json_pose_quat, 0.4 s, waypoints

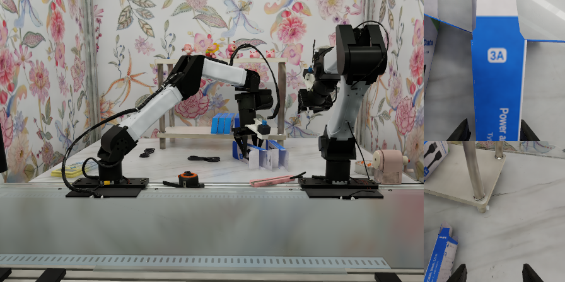R 312 -280 174, 80 16 -58, 20 -98 0, 49. L 274 -90 38, -17 -8 -98, -46 89 1, 45. Camera -1071 -17 333, 98 4 -19, 4 -100 -1
{"right": {"position": [0.312, -0.280, 0.174], "rotation": [0.047, -0.886, -0.087, -0.454], "gripper": 0.049}, "left": {"position": [0.274, -0.090, 0.038], "rotation": [0.091, 0.234, -0.968, 0.019], "gripper": 0.045}}

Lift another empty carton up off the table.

{"right": {"gripper": 0.050}, "left": {"position": [0.268, -0.090, 0.043], "rotation": [0.102, 0.234, -0.967, 0.019], "gripper": 0.044}}
